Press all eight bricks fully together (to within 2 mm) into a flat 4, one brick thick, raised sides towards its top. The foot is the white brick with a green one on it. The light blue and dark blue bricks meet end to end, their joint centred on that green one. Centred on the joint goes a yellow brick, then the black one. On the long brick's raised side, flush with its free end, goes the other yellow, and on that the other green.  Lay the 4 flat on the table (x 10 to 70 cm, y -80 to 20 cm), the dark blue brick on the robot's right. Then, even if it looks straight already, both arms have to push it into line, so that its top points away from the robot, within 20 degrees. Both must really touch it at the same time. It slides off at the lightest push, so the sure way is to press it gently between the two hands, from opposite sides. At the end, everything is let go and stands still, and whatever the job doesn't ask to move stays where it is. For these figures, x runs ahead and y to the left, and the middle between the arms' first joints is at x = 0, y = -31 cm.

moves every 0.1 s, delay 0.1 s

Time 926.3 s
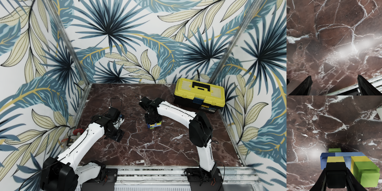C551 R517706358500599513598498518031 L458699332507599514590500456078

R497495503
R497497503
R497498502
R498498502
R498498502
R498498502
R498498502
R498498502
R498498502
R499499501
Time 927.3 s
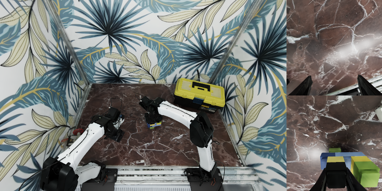C551 R517705358499599514598498518031 L458699332507599514590500456078

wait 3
R500502500499500499490
R501505499499499499490
R501505499
R501505499
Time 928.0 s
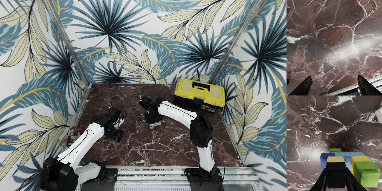C551 R516705359499599514598499519031 L458699332507599514590500456078

R501505499
R501505499
R501505499
R501505498
R501505499
R501505499
R501505499
R501505499
R501505499
R501505499
R501505499
R501505499
R502505499
R502504498
R501504499
hold
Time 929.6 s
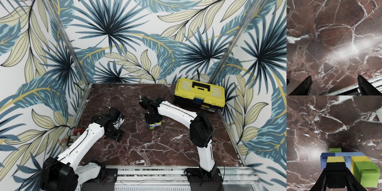C551 R517706358499599514598498519031 L458699332507599514590500456078

hold
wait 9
R500503500499500499490
R500507500
R501509500498500498490
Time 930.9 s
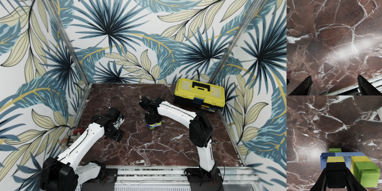C551 R517707358500599513598498519031 L458699332507599514590500456078

R501509499
R501512499497500497490
R502515498497500497490
R502515498497500497490
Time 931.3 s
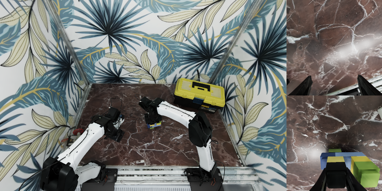C551 R516708358500599512598497519031 L458699332507599514590500456078

R502513498497500497490
R502514498497500497490
R502514498497500497490
R502514498497500497490
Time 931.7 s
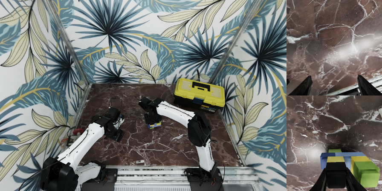C551 R516708358501599512598497519031 L458699332507599514590500456078

R502508498498500498490
R501503499499500499490
R501503499
R501503499
R501503499
R501503499
R501503499
R501503499
R501503499
R501503499
R501503499
R501503499
R501503499
R501503499
R501503499
R501496499501500501490
R500489500502500502490
R503479504502493502490
R506469508502485502490
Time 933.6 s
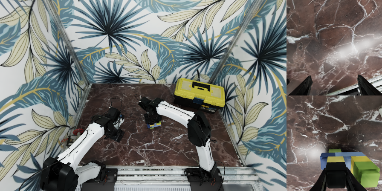C551 R516708359501599512598497520031 L458699332507599514590500456078

R512462519502481503490
R517457528503480503490
R517460529504481503490
R520468528503481502490
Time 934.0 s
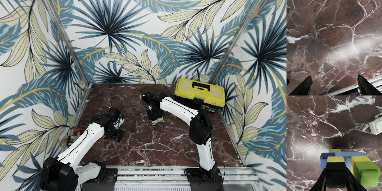C551 R522700367497599513594498535031 L458699332507599514590500456078

R521475527502480501490
R522476530501479502490
R523477532502478502490
R524477533503478503490
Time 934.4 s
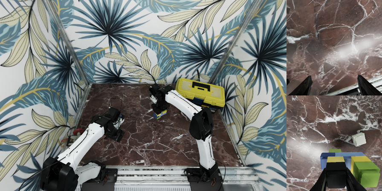C551 R529698376497599511588498547031 L458699332507599514590500456078

R521478528503479503490
R517481524503477503490
R513483520502476503490
R508483514502479503490
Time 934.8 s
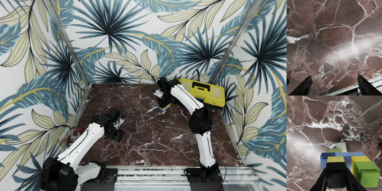C551 R539698388494599510577499564031 L458699332507599514590500456078

R503488507502485503490
R500492500503490503490
R498491498503494503490
R497492498503496503490
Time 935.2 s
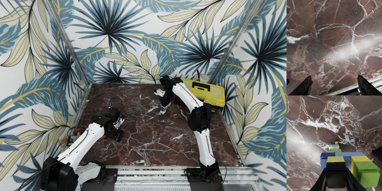C551 R541701389494600506569500572031 L458699332507599514590500456078

R496486502506498504490
R497486503506498505490
R498488503505499504490
R498491503505499504490
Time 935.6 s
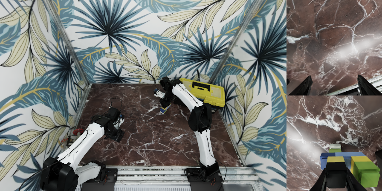C551 R541702389493600507568500573031 L458699332507599514590500456078

R497491503505499504490
R498493504505499504490
R499495504504499503490
R499495504504499503490
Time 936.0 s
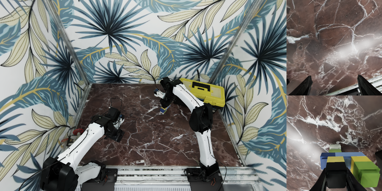C551 R542702389492599508568500573031 L458699332507599514590500456078

R498495504503499502490
R498495504503499502490
R498494504503500502490
R498494504503500502490
R498495504503500502490
R498495504503500502490
R498495504503500502490
R498495503503500501490
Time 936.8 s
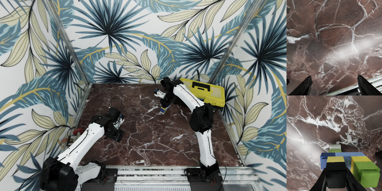C551 R541702390490599509568500573031 L458699332507599514590500456078

R499495502
R501495499
R501495498
R501495498
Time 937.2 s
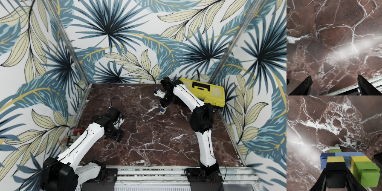C551 R541702391489599510568500573031 L458699332507599514590500456078

R501495498
R501495498
R502500498499500499490
R502505498
R502507497498500499490
R501509497497500499490
R502513497496500498490
R502516497495500498490
R502516497495500498490
R502517497495500497490
R502518497495500497490
R502518497495500497490
R502518497495500498490
R501512497496500498490
R501507497497500499490
R501507498
R501507498
R501507498
R501507498
R501507498
R501507498
R501507499
R501507499
R501507499
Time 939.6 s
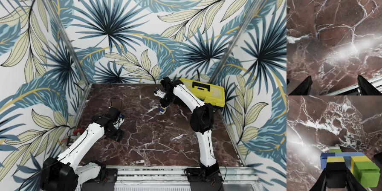C551 R541702391489599510568500573031 L458699332507599514590500456078

R501507499
R501506499
R501506499
R501506498
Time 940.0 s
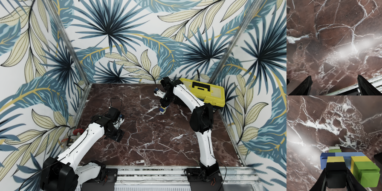C551 R541702391490599510568500573031 L458699332507599514590500456078

R501498499501500500490
R501490499502500501490
R501489499
R501488499503500501490
R500491499502500501490
R501493499
R501493498
R501493498
R501493498
R501493498
R501493498
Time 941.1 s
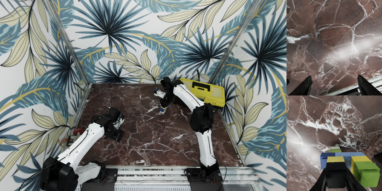C551 R541702391489599510568500573031 L458699332507599514590500456078

R501493498
R501493498
R501493498
R501493498
R501493498
R501493498
R500493499
R500493499
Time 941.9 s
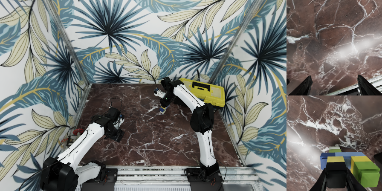C551 R541702391489599511568499573031 L458699332507599514590500456078

R500493499
R500493499
R500496499500499500490
R499498499
R499498499
R499498499
R499498499
R499498499
R499498499
R499498499
R499498499
R499498499
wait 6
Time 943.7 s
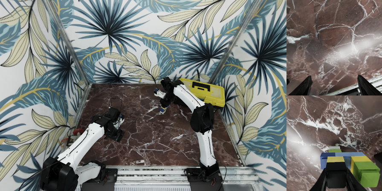C551 R541702390489599510568500574031 L458699332507599514590500456078

hold
R500498501
R500499502
R499499502
R498499502
R498499502
R499498502
R499498502
R499499502
R499499502
R499499502
R499499502
R499499502
R499499502
R499499502
R499499502
R499499502
R499499502
R499499502
R498499502
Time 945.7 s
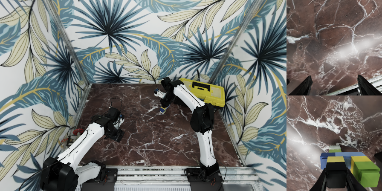C551 R541702390489599510568500574031 L458699332507599514590500456078

hold
R499502500
R500503499
R500503499
